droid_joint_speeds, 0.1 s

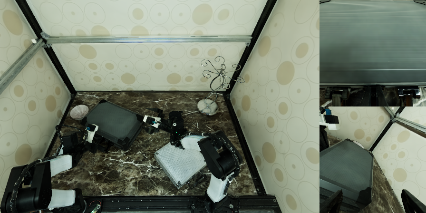R joints 30 103 49 48 -32 -39, 383 12 192, 47 88 -9, 74 -35 57, 89. L joints 7 79 21 19 32 22, 331 271 67, 74 -41 -54, -48 -88 2, 9. Camera -120 -54 892, 64 -1 -77, -1 -100 1

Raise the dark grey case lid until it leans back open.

[0.00, 0.00, 0.00, 0.00, 0.00, 0.00, 0.05, -0.04, -0.14, 0.13, -0.28, -0.04, -0.01, 0.96]
